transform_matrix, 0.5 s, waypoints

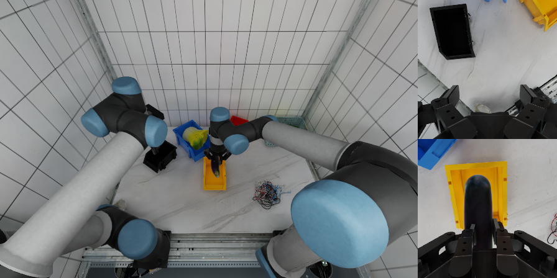R 347 20 169, -9 1 -100, -5 -100 0, 21. L 325 314 320, -2 2 -100, -65 -76 0, 85. Camera -133 56 898, 65 0 -76, 0 -100 -1
right matrix: 0.994 -0.055 -0.092 0.347 -0.054 -0.998 0.010 0.020 -0.092 -0.004 -0.996 0.169; gripper: 0.021
left matrix: 0.761 -0.649 -0.020 0.325 -0.648 -0.761 0.021 0.314 -0.029 -0.003 -1.000 0.320; gripper: 0.085

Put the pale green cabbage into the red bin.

right matrix: 0.994 -0.055 -0.095 0.347 -0.055 -0.998 0.006 0.020 -0.095 -0.001 -0.995 0.125; gripper: 0.000
